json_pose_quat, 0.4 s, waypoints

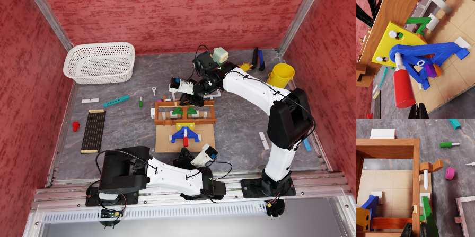R 325 13 150, 3 65 -76, 100 -5 0, 7. L 136 14 97, 91 10 -39, -28 -54 -79, 0. Camera -133 34 831, 49 0 -87, -5 -100 -2
{"right": {"position": [0.325, 0.013, 0.150], "rotation": [0.238, -0.678, -0.648, -0.252], "gripper": 0.007}, "left": {"position": [0.136, 0.014, 0.097], "rotation": [0.300, -0.746, 0.374, -0.462], "gripper": 0.000}}

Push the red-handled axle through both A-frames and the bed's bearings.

{"right": {"rotation": [0.239, -0.678, -0.648, -0.252], "gripper": 0.000}, "left": {"position": [0.130, 0.014, 0.100], "rotation": [0.299, -0.745, 0.376, -0.463]}}
